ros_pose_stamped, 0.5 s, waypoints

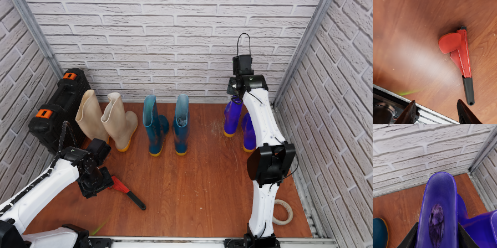R 555 -292 293, 69 -23 -68, -29 -96 2, 45. L 184 252 114, 3 2 -100, 56 -83 -1, 51. Camera -114 -58 892, 62 -1 -78, 0 -100 1
right_pose: {position: {x: 0.5552, y: -0.2919, z: 0.2932}, orientation: {x: 0.908, y: -0.133, z: 0.392, w: 0.067}}
right_gripper: {position: 0.0448}
left_pose: {position: {x: 0.1842, y: 0.2523, z: 0.1136}, orientation: {x: -0.955, y: -0.296, z: -0.016, w: 0.008}}
left_gripper: {position: 0.0513}

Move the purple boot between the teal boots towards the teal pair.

right_pose: {position: {x: 0.4818, y: -0.1970, z: 0.3123}, orientation: {x: 0.913, y: -0.025, z: 0.407, w: 0.012}}
right_gripper: {position: 0.0000}
left_pose: {position: {x: 0.1844, y: 0.2522, z: 0.1137}, orientation: {x: -0.955, y: -0.296, z: -0.016, w: 0.007}}
left_gripper: {position: 0.0515}
